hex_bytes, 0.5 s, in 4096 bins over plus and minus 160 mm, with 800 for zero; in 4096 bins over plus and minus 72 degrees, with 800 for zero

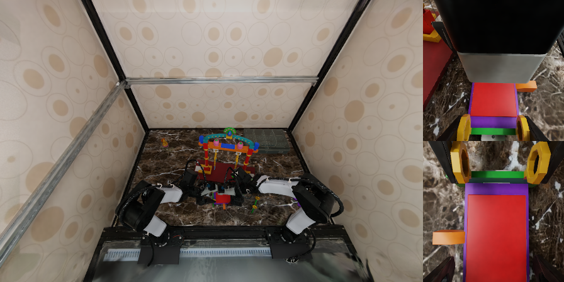R 100 867 317, -49 87 -1, -3 0 100, 78. L 10 845 317, 83 55 3, 4 0 -100, 57. Camera 897, 0 76 65, 100 0 0

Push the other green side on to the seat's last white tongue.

62370E4887B979590817680080080080080080084E
